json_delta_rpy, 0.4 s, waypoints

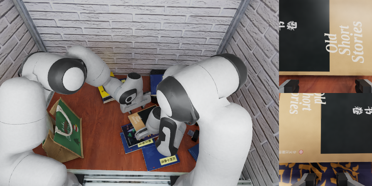R 285 -123 36, 14 7 -99, 47 -88 0, 26. L 441 -37 37, -9 -5 -99, -47 88 0, 75. Camera -115 -40 891, 63 -1 -78, 1 -100 3

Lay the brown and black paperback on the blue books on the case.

{"right": {"position": {"x": 3.8, "y": 4.4, "z": -3.0}, "rotation": {"roll": 0.1, "pitch": 0.0, "yaw": 0.2}, "grip": 0.33}, "left": {"position": {"x": -0.2, "y": 1.1, "z": -5.0}, "rotation": {"roll": 0.1, "pitch": 0.0, "yaw": 0.0}, "grip": 0.99}}
